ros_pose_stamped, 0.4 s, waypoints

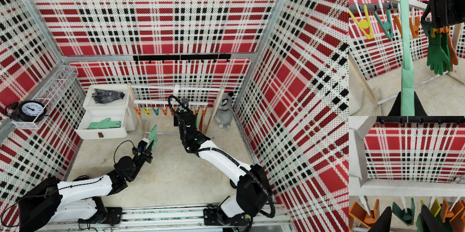R 424 -99 322, 99 6 -15, 6 -100 0, 41. L 284 61 233, 91 -42 2, -41 -90 -17, 8. Camera -122 -62 885, 67 1 -75, 1 -100 0
right_pose: {position: {x: 0.4238, y: -0.0988, z: 0.3219}, orientation: {x: -0.759, y: -0.021, z: -0.651, w: 0.020}}
right_gripper: {position: 0.0407}
left_pose: {position: {x: 0.2837, y: 0.0607, z: 0.2325}, orientation: {x: 0.669, y: -0.207, z: 0.708, w: 0.094}}
left_gripper: {position: 0.0083}

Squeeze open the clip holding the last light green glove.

right_pose: {position: {x: 0.3988, y: -0.0951, z: 0.3157}, orientation: {x: -0.761, y: -0.042, z: -0.647, w: 0.031}}
right_gripper: {position: 0.0420}
left_pose: {position: {x: 0.2741, y: 0.1038, z: 0.2641}, orientation: {x: 0.629, y: -0.197, z: 0.744, w: 0.110}}
left_gripper: {position: 0.0000}
